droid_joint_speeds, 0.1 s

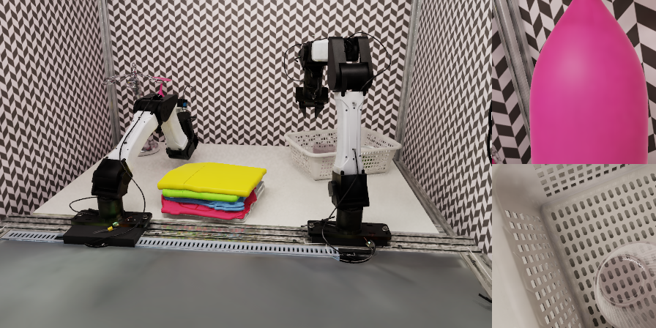R joints 14 100 94 -55 7 12, 426 -218 213, 49 0 -87, 0 -100 0, 27. L joints -11 151 92 82 -51 29, 609 322 136, 72 65 22, 69 -70 -20, 89. Camera -955 -148 541, 93 10 -34, 10 -99 0

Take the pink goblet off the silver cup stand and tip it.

[0.00, 0.00, 0.00, 0.00, 0.00, 0.00, 0.70, 0.06, 0.06, 0.14, -0.05, 0.04, -0.02, 0.00]
